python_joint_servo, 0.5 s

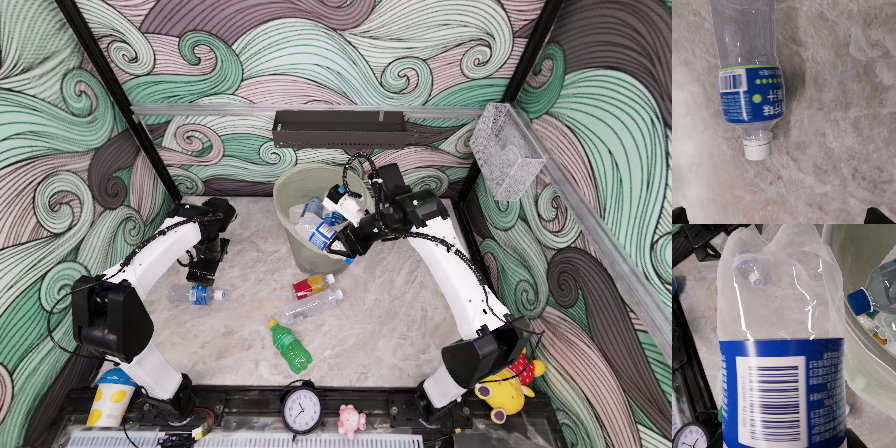R joints 24 92 104 -72 -37 -21, 286 -70 323, 15 71 -69, 84 -46 -29, 55. L joints -12 98 85 -76 -16 -97, 315 281 154, 8 27 -96, 99 -10 6, 93. Camera -127 -71 879, 64 0 -76, 1 -100 0
right.servo_j([0.411, 1.602, 1.823, -1.261, -0.637, -0.359])
right.gripper.move(0.055)
left.servo_j([-0.209, 1.707, 1.484, -1.330, -0.284, -1.698])
left.gripper.move(0.093)

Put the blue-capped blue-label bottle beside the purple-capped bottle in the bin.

right.servo_j([0.413, 1.601, 1.867, -1.255, -0.666, -0.329])
right.gripper.move(0.047)
left.servo_j([-0.174, 1.706, 1.433, -1.355, -0.318, -1.741])
